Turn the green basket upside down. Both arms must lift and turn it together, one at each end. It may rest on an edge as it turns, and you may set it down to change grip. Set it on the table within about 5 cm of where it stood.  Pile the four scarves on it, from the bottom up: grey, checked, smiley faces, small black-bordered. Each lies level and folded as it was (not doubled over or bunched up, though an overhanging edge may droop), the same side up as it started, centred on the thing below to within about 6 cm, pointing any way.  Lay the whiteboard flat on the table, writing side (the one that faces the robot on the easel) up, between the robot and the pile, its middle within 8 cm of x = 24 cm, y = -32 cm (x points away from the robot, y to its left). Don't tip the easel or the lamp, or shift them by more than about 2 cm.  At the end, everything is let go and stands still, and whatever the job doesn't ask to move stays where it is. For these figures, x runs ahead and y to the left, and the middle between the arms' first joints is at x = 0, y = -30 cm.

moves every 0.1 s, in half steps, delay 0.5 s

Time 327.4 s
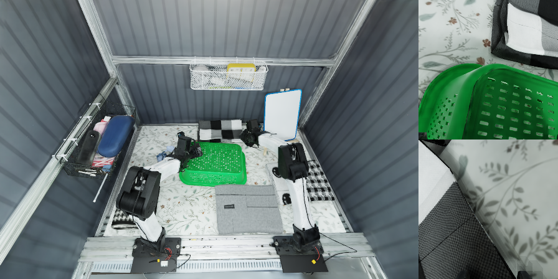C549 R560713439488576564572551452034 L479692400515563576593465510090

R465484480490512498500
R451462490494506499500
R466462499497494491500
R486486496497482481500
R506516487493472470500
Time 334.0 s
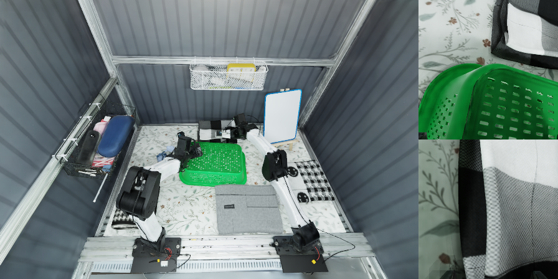C549 R526711438444574538496452588048 L479692400515563576593465510090

R519520505498502498494
R519512507500502498483
R519506507502502498492
R519504507503502496485
R521502505501504496487
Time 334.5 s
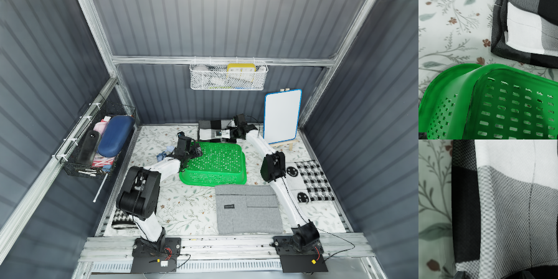C549 R525713440443572539496450587034 L479692400515563576593465510090

R523504506499504494488
R524502504499506494492
R524502504499504494495
R522502503499504496495
R520502503499504496491
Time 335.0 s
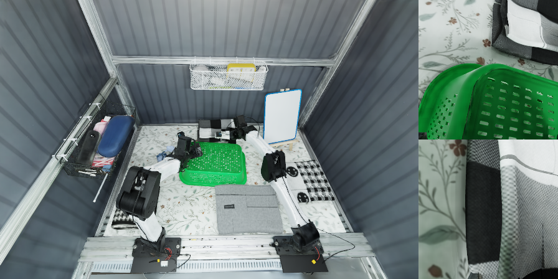C549 R525714440441571539495449586011 L479692400515563576593465510090

R518502503497504495491
R514502500497504495491
R512502502
R499502504
R492502501
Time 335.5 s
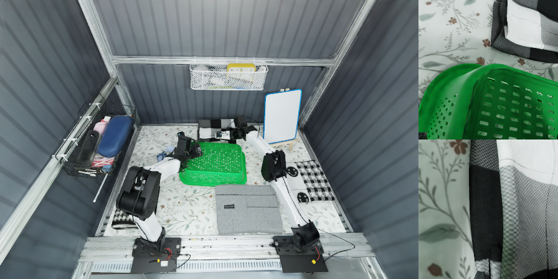C549 R525714440441571539495449586010 L479692400515563576593465510090

R486504502
R486504502503498505491
R486502502503498505491
R486502502
R490502496
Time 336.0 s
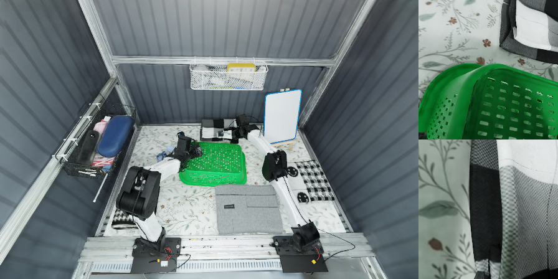C549 R529714440446574539496451587010 L479692400515563576593465510090

R495502495
R496502497
R499502494
R501502492
R501502492
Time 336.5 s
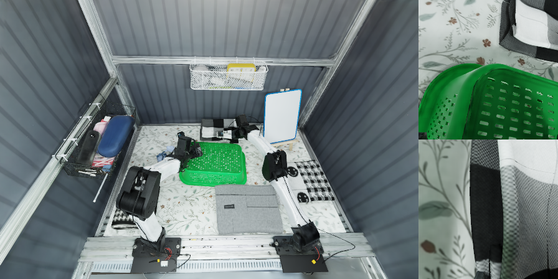C549 R529714441445573541496449586010 L479692400515563576593465510090

R501502492
R501500492
R501500492
R501502492
R501500494
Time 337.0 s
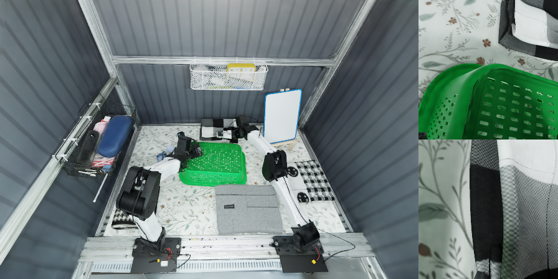C549 R529714442444572541497448586010 L479692400515563576593465510090

R501500494
R501500496
hold
hold
hold
hold
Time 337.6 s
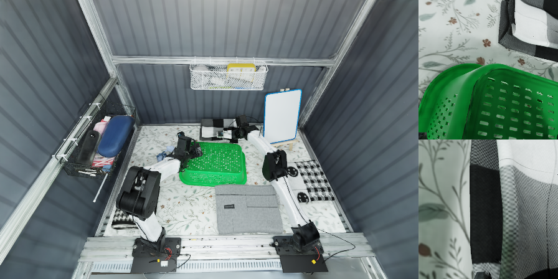C549 R529714442444572541497449586010 L479692400515563576593465510090

hold
hold
hold
hold
hold
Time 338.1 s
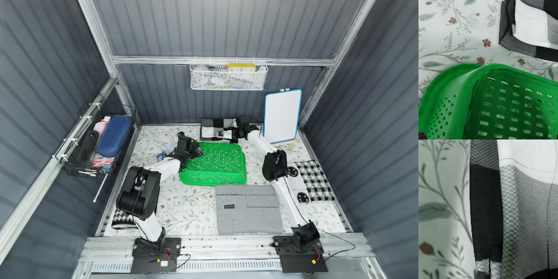C549 R529714441444572540497449586010 L479692400515563576593465510090

R497494504504500501491
R497488504
R497482504508500501491
R498474502508500501491
R498468500510500502491
R496462501512500502492
R494456499514500502491
R494450499516500503492
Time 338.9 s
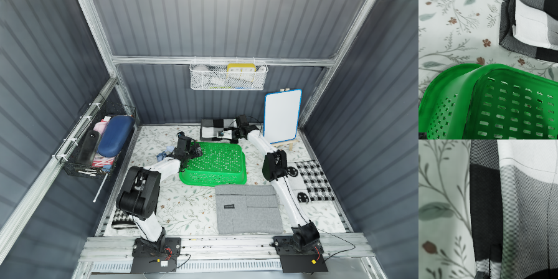C549 R529714441444573540497450587010 L479692400515563576593465510090

R492450501516500503492
R489448504516500503492
R488448512518500503492
R485448516520500503492
R485448518520498503492
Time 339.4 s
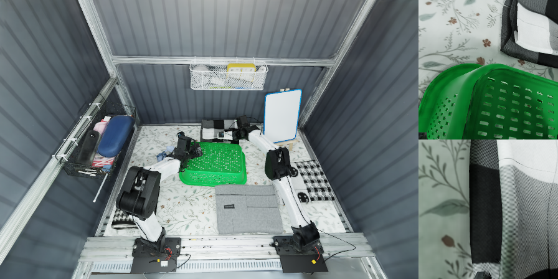C549 R530714437445574538496452588010 L479692400515563576593465510090

R485448520519498505492
R485448520519498505492
R485448520519498505492
R485450520517498505492
R485452520517498505492
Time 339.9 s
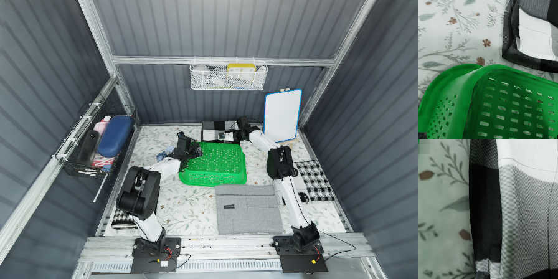C549 R531714435446575537496453588010 L479692400515563576593465510090

R487458518515498504492
R491462519514498504492
R496470515512500504492
R498478514510500504492
R498486510506500503492
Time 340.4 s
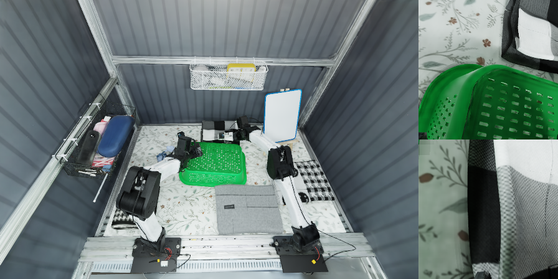C549 R530713435446575538496452588010 L479692400515563576593465510090

R501494504
hold
R502504498
R502504498
R502504498
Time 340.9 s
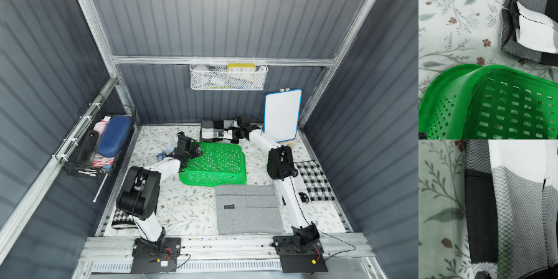C549 R529708437444571543497447585010 L479692400515563576593465510090

R502504498
R502504498
R502504498
R502504498
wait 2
L497486506511498508500
R502502498 L492474513524494516500
R500498500 L492464511535490524500
R498496500 L497458506544490531500
R498486502500500498492 L498452502545490535500
R497480506502500498492 L494444501549488536500
R497474506504500499492 L503446494537492532500
R497470506507500497492 L517458484526496528500
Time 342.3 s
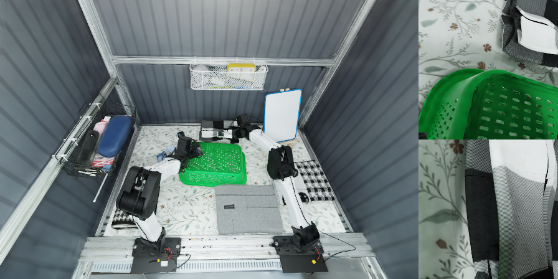C549 R529708438444571543497446584010 L479692400512560580594468510090

R498464502507500497492 L531468472512502524500
R498450502511500498492 L540478462503506521500
R498432502514502498492 L533486445497506518500
R498414500516502499492 L521494432491504517500
R498410498519502497492 L503500417490500515500
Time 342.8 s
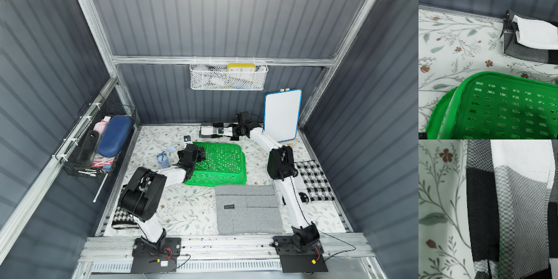C549 R528702439443569545497444583010 L482690398501545589599486506090

R499418494517502497492 L492504408486498514500
R497450491511502496492 L485506429488496512500
R496456487509502495492 L483508428488494512500
R494454487509500495492 L482510422488494512500
R494462489507500495492 L482514432488496510500
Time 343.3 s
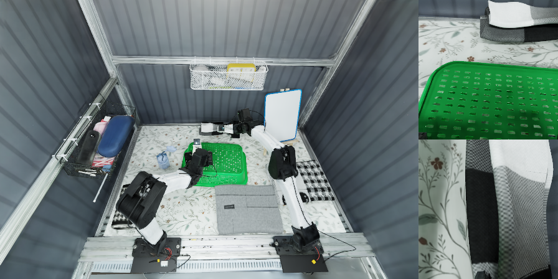C549 R528692439443566549498439579009 L492686388504546589600495498090

R495442491513502496492 L485510429489496508500
R497428491515504496492 L485510427489494508500
R500410490519504497492 L487522417487494506492
R500402488520504499492 L487532417485494506492
R500402488520504499492 L480544432485492506494
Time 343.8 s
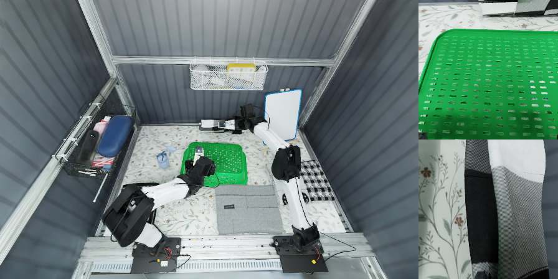C549 R529684437443565551497437577009 L493686373504551586600499496090

R500410488519504497492 L481552444485492506500
R498416488519504497492 L481556465489492504500
R500414488519506497492 L483556481493494503500
R500404490522506500492 L482550489495494505500
R502396490524506500492 L485544494497496506500
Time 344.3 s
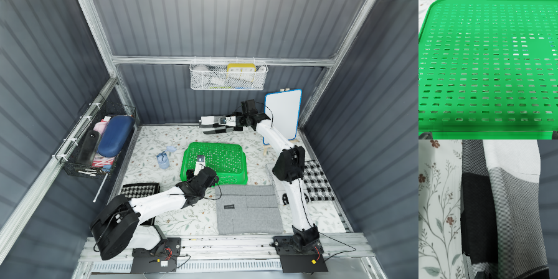C549 R529671435444561556498432573009 L495689360506557582600498494082

R501406496524506502492 L490526498
R499412496522504501492 L492514501
R496422497520504501492 L494506501
R496428497518504501492 L494506499
R496436499518504501492 L492508499
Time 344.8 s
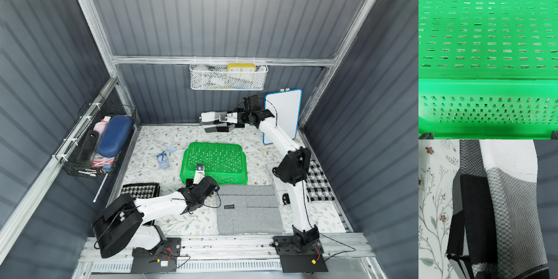C549 R530662432446561558498430571009 L493698355504563578600500495081

R498436500518504501492 L490508498
R498434500518504501492 L490508498
R498432500520504501492 L494504499
R496432499520504501492 L496502499
R496434499520504501492 L496500501
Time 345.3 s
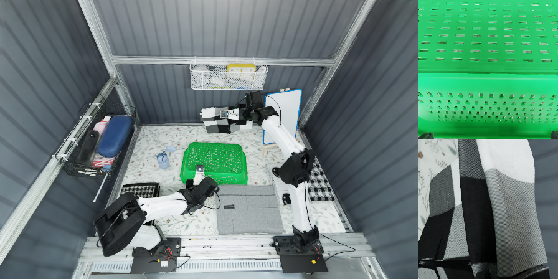C549 R530654430446558561498426568009 L493700355504562578600499496081

R496436501518504503492 L496498501
R495442503518504503492
R497446504518504503492
R495456505516504503492
R495458505516504503492
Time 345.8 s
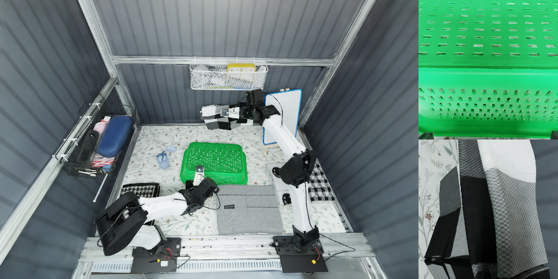C549 R531650429447556563498425566009 L492701355503563578600500496081

R495460505514502502492
R495460505514502502492
R495462505514502502492
R497464506514502502492
R499468506512502502492
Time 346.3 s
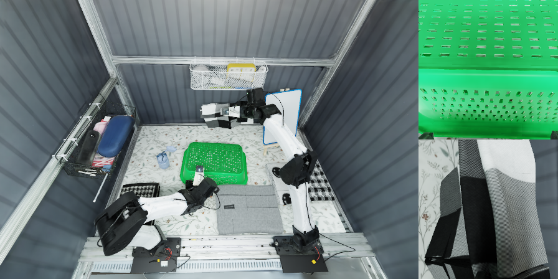C549 R531648429447555564499424565009 L492700355502562578600501497081

R501480506508502501492
R501494506
R499506504
R500510502
R500512502
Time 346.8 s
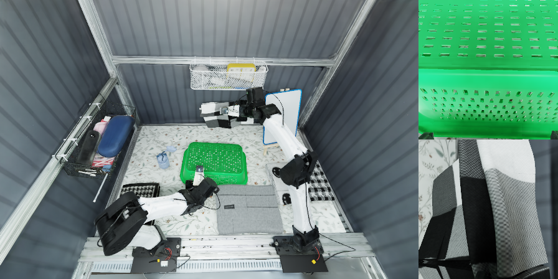C549 R530644429447552567500421561009 L492700355502562578600501497081

R500512502
R498512502
R500512502
R500514502
R500516502
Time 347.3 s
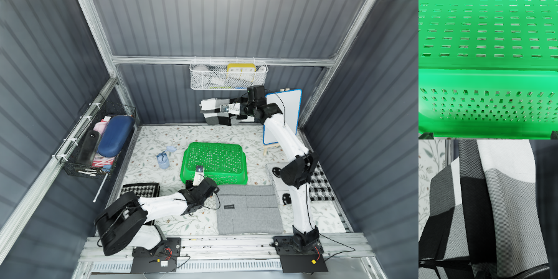C549 R530641429447550569500419559009 L492700355502562578600501497081

R498516502
R498514502
R498512500
R496510497498502500492
R495510493
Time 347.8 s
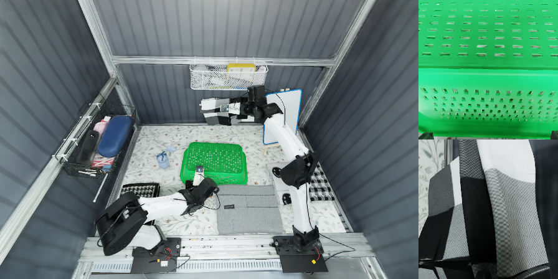C549 R530641429447549569501419558009 L492701355502563578600501497081

R492510485498506500492
R492502474498508502492
R490482458499512504492
R492454448505516509492
R496438435507520509492
R499438427508524511492
R511448421504528511492
R521464418503530509492
R535474420501534508492
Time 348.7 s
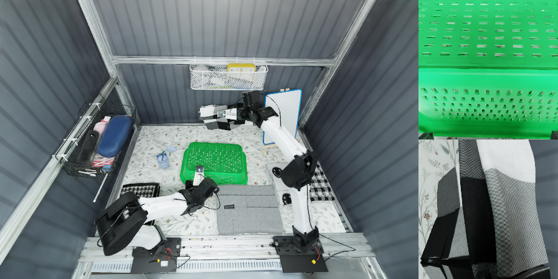C549 R527649425452556567499423564009 L492701355502563578600501497081

R547480422501536508492
R543480446501530508492
R553480450501530508492 L503500505
R559486449501530506492 L504498511500502500500
R557498446499528504492 L506498511
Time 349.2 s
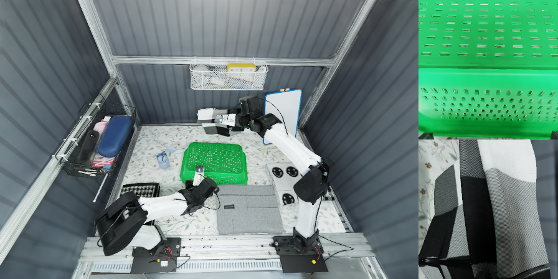C549 R526643407458556572506423564009 L492701355502563578600501497081

R563496445499528504492 L507498519
R572496445497528504492 L510498528
R573502447497526504492 L511496532
R579506446495526503492 L517496533
R585512447494526501492 L519494533501502496500
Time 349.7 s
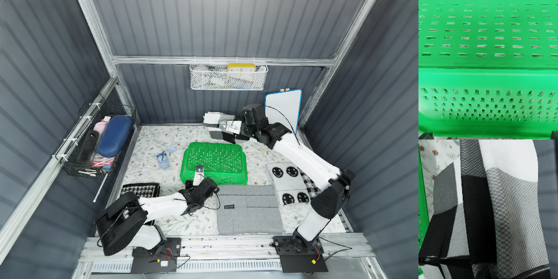C549 R534642395468556576516424563009 L492701355502563578600502497081

R582516452494524501492 L517496533
R590520454494524499492 L519496533501500496500
R596522457494524499492 L523496534501498496500
R595522460492524499492 L525494534
R597522461492524499492 L527494535
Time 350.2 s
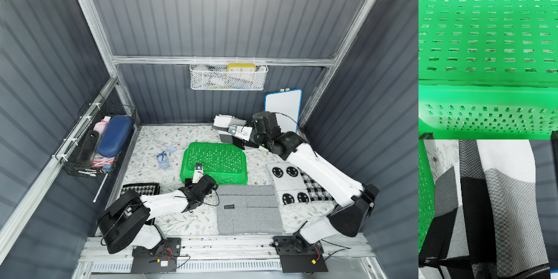C549 R544640386475555580524424560009 L491701358500563578600503498081

R597522461492522499492 L527494535503498494500
R589528462492520499492 L527496533
R589528462492518499492 L529496535501498496500
R587530461492514501492 L529496537
R578530466492510499492 L527496535
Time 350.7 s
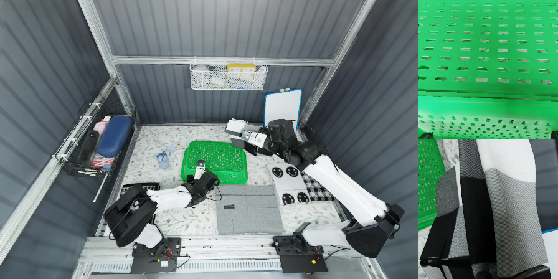C549 R558640377482556581530425559009 L493701362499563577600503499081

R580528466492510499492 L525498532501496496500
R578528468492508497492 L525500532
R569530471492506499492 L523502532
R571532471492506497492 L521502532
R573532473492504499492 L521504532
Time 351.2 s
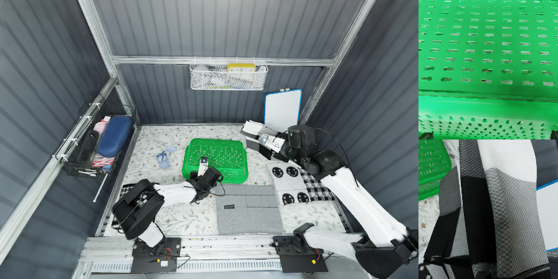C549 R577640370491556583539426554009 L497700368498563578600503500081

R565532476492504499492 L522504530
R567530476492504499492 L523504532500496498500
R567530476492502499492 L525504534
R550530482492500501492 L519504531
R550530482494500501492 L521504532498494500500
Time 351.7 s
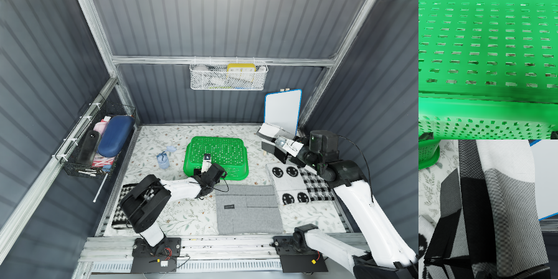C549 R591640366498555583543425551009 L500700371498563578600502500081

R546532481494500501492 L521506534498494500500
R541530482493498503492 L526506541498494500500
R539526484494500501492 L524508540500494502500
R524526488493498503492 L522508540500494502500
R516526490493498503492 L520510538500494502500
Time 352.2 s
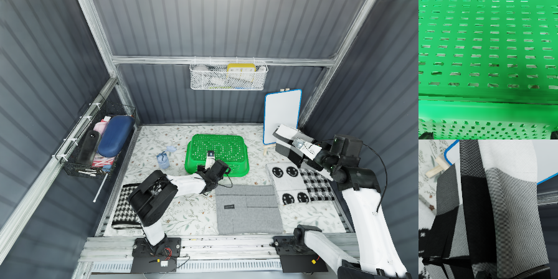C549 R608641363506555583547425547009 L505700376498563578600502501081

R505526493493498505492 L511508530500494502500
R499526496493498505492 L508508528500492502500
R497526495493498505492 L506508527500492502500
R499526496493498505492 L508510528500494502500
R499526496493498505492 L508510528500494502500
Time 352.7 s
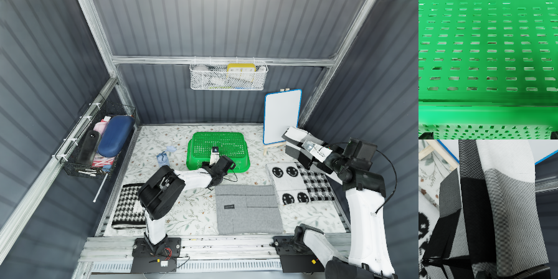C549 R618642360509555583548425545009 L511699382498563578600501502081

R499526496493498505492 L503512521500494502500
R499524496493498505492 L505510521
R498516498 L505508521
R498508498 L506508523502494500500
R498504500 L503508521
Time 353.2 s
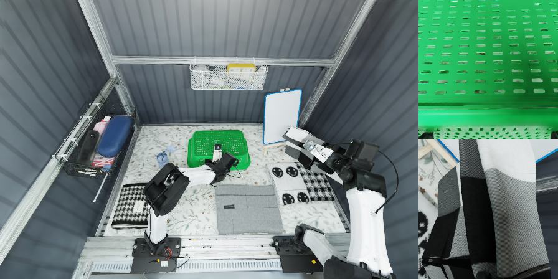C549 R618642360509555583548425545009 L514699385497563577600501503081

L499510516
L497510516
L497510516
L498508514
L496504510
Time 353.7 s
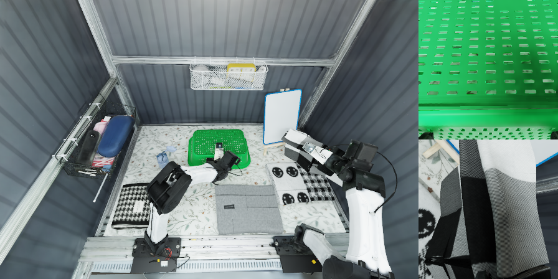C549 R617645360507557582549427547009 L515699387497563577600501503081

L499498506
L501496504
L502496502
L502496502
hold
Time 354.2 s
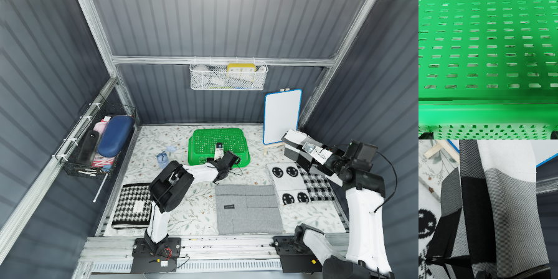C549 R617645360507558581549427548009 L515701388495563577600502505081

hold
hold
hold
L497500483495498495500
L495500471489496492500
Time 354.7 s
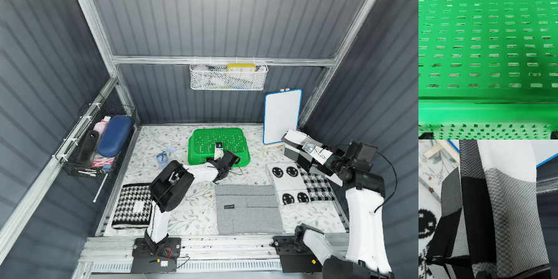C549 R617645360507558581549427548009 L515700389494563578600502506081

L484484459482494487500
L476464450476496484500
L467424466477498478500
L461394490478498472500
L456408519480498473500
L455438529482500475500
L462474520481506481500
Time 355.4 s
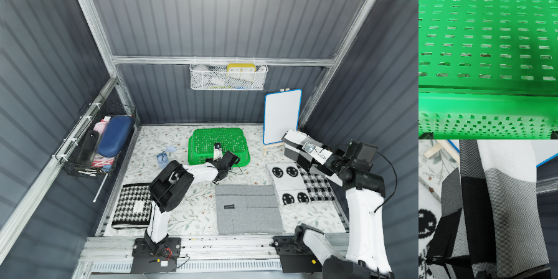C549 R617645360507558581549427548009 L513701387493566575600499510081

L463496518478508482500
L465494527481508481500
L466490535483508481500
L465496539482506483500
L467508539482506485500
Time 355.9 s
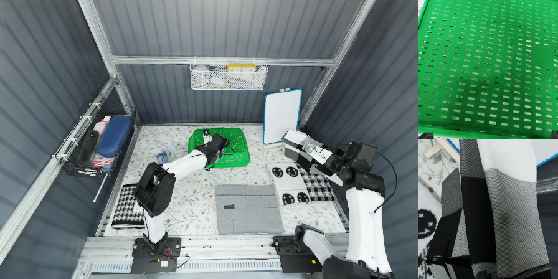C549 R617645360507558581549427548009 L503684394498570571597484518081

L467512539482506485500
L483514520486508488500
L488522522487508490500
L491532529489508490500
L503552535493508493500
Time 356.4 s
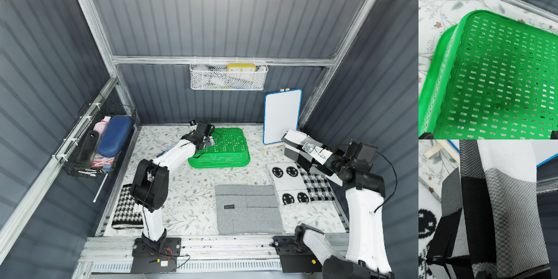C549 R617645360507558581549427548009 L491679406503574568593473525081

L505568529495508495500
L516566515494510497500
L522560503492510499500
L525544494492510499500
L528532488492508499500
